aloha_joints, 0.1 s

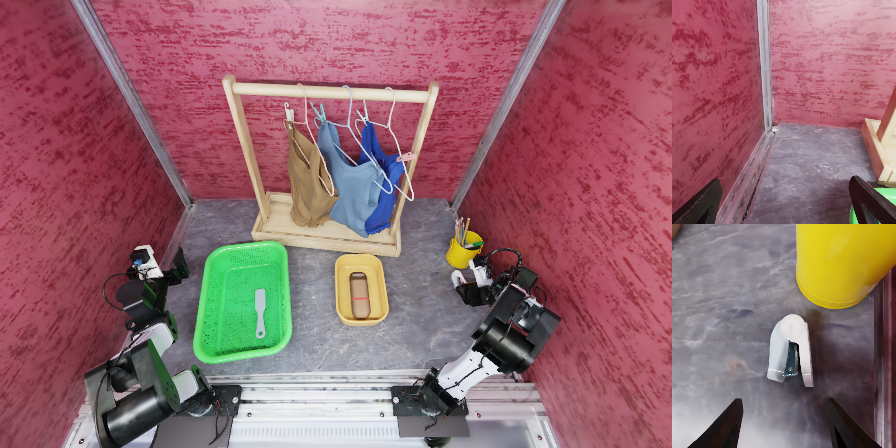R joints -46 99 53 -21 -34 -47, 316 -496 51, 61 15 -77, 17 -98 -5, 63. L joints 33 69 18 50 21 0, 332 451 207, 98 21 -2, 21 -98 1, 92. Camera -120 -26 899, 64 -3 -77, 0 -100 3
[0.580, 1.203, 0.311, 0.871, 0.371, -0.003, 0.96, -0.797, 1.720, 0.925, -0.374, -0.593, -0.819, 0.66]

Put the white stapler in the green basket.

[0.580, 1.203, 0.311, 0.871, 0.371, -0.003, 0.97, -0.803, 1.721, 0.928, -0.333, -0.646, -0.868, 0.67]
